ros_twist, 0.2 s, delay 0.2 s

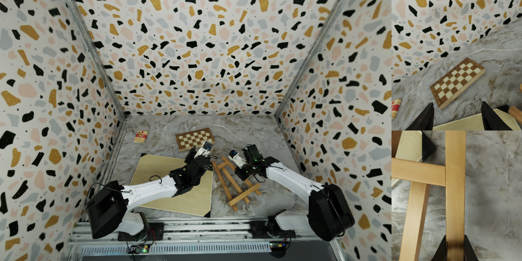R 265 -176 69, 32 25 -92, 62 -78 0, 18. L 309 34 218, 94 -18 -29, -28 -89 -35, 55. Camera -117 75 888, 63 -3 -77, -2 -100 2

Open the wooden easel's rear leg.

right_twist: {linear: {x: 0.103, y: -0.002, z: 0.085}, angular: {x: 0.16, y: 0.10, z: -0.39}}
right_gripper: {position: 0.005}
left_twist: {linear: {x: -0.001, y: -0.001, z: -0.002}, angular: {x: 0.00, y: 0.00, z: 0.00}}
left_gripper: {position: 0.055}
